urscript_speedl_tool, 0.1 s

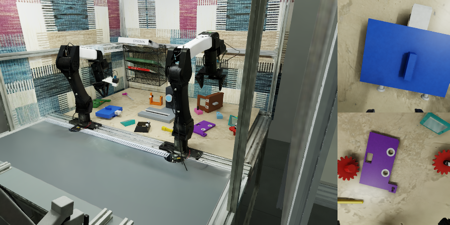R 213 324 1151, 12 97 21, 88 0 -48, 94. L -397 447 1406, 21 98 -4, -20 0 -98, 35. Camera 576, 0 37 93, 100 0 0

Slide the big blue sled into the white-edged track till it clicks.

speedl(in_tool([0.000, 0.000, 0.000, 0.00, 0.00, 0.00]), a=5) # right
rq_move(0) # right
speedl(in_tool([0.001, 0.017, 0.029, -0.01, 0.03, 0.21]), a=5) # left
rq_move(163) # left
